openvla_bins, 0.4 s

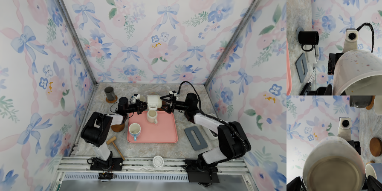R 123 48 793, -97 -14 18, 4 64 76, 92. L 39 67 834, 97 -16 17, 2 -65 -76, 8. Camera 902, 1 -63 -78

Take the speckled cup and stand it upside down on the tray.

121 127 129 128 128 128 255 128 128 128 128 128 127 0
